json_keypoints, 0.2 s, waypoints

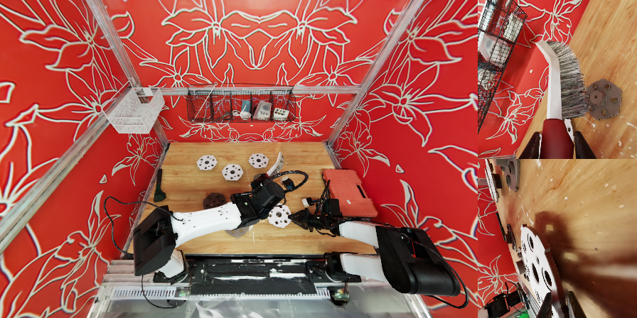R 210 -184 29, 32 76 -57, -24 -51 -82, 15. L 303 -43 227, 90 -23 -36, -43 -43 -80, 30. Camera -60 64 791, 64 1 -76, 0 -100 -1
{"right": {"points": [170.7, -274.6, 97.2, 213.8, -174.7, 43.7, 205.5, -192.7, 14.7]}, "left": {"points": [194.2, -15.8, 270.6, 292.0, -54.0, 207.5, 313.3, -32.7, 247.2]}}

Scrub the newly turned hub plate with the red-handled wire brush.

{"right": {"points": [170.7, -274.6, 97.2, 213.4, -175.6, 42.2, 206.0, -191.8, 16.3]}, "left": {"points": [162.5, -15.5, 268.4, 272.1, -46.1, 228.8, 278.3, -40.8, 247.0]}}
